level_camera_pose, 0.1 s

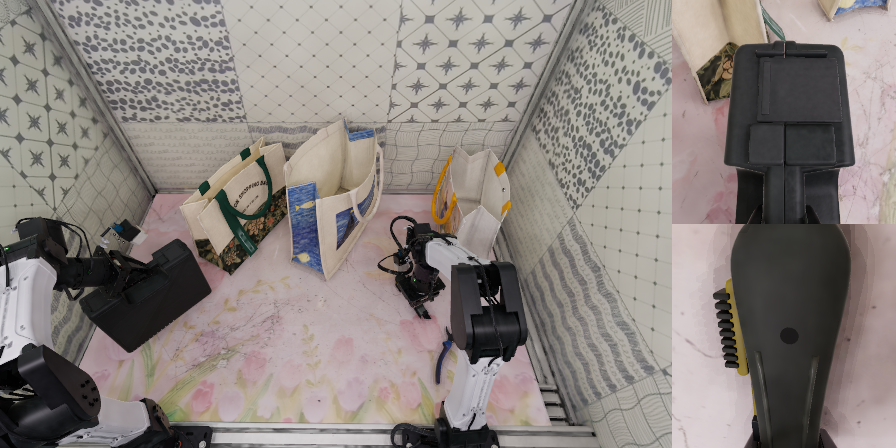R 206 868 440, 0 100 -3, 91 1 41, 26. L -427 663 412, 48 73 48, 73 -3 -68, 19. Camera 885, -1 77 63, 100 1 0
R552717360500600497591501541026 L393666353548573548573497432019

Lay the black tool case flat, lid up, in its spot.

R552717360500600497591501541000 L405662348561568541556500417000
